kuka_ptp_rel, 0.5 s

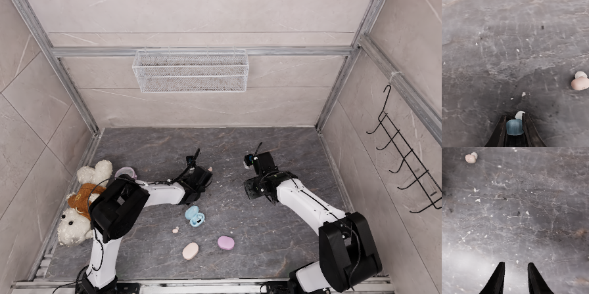R joints 21 84 54 -30 0 -1, 333 -181 107, 46 18 -87, 36 -93 0, 26. L joints -41 120 69 -5 -35 -37, 422 63 21, 72 12 -68, 13 -99 -5, 18. Camera -122 -53 891, 64 -1 -77, -1 -100 0

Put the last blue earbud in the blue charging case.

R: GRIP(25.0)
L: PTP_REL {A1 0.88, A2 -6.15, A3 17.66, A4 -41.32, A5 23.77, A6 20.07}
L: GRIP(15.2)
